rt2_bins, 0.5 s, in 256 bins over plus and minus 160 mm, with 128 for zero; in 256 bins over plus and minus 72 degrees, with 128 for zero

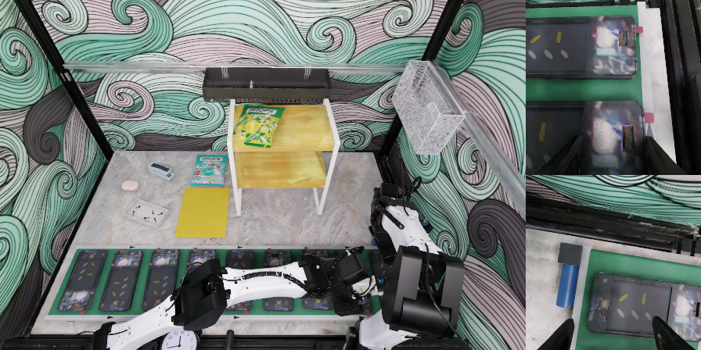R 254 -437 96, 1 -42 -91, -98 -16 6, 76. L 132 -325 55, 2 -62 -78, -100 1 -3, 58. Camera -130 -60 887, 65 -1 -76, 0 -100 1

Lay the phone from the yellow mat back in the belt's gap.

0 128 128 128 128 128 128 44 128 128 127 128 128 128 207
